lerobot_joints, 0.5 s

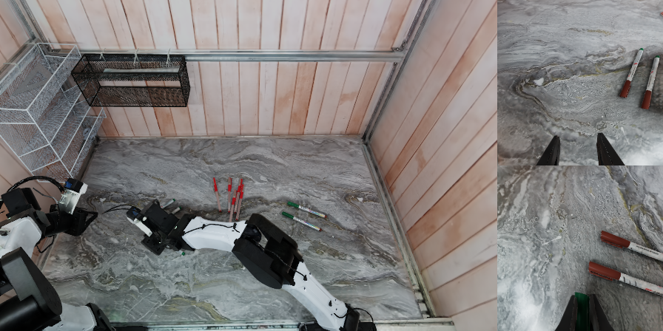R joints 63 135 102 -14 1 0, 282 233 42, 33 58 -74, 88 -48 1, 13. L joints 35 81 50 -30 35 45, 319 409 117, 65 -24 -72, -34 -94 2, 35. Camera -129 -61 878, 64 -1 -77, -2 -100 0
{"right_j1.pos": 62.6, "right_j2.pos": 135.0, "right_j3.pos": 101.7, "right_j4.pos": -14.5, "right_j5.pos": 1.3, "right_j6.pos": 0.2, "right_grip.pos": 14, "left_j1.pos": 35.2, "left_j2.pos": 81.1, "left_j3.pos": 50.0, "left_j4.pos": -30.1, "left_j5.pos": 35.2, "left_j6.pos": 44.6, "left_grip.pos": 37}

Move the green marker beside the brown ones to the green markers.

{"right_j1.pos": 63.8, "right_j2.pos": 139.1, "right_j3.pos": 101.3, "right_j4.pos": -8.5, "right_j5.pos": -0.3, "right_j6.pos": -0.9, "right_grip.pos": 0, "left_j1.pos": 35.2, "left_j2.pos": 81.1, "left_j3.pos": 50.0, "left_j4.pos": -30.1, "left_j5.pos": 35.2, "left_j6.pos": 44.6, "left_grip.pos": 38}
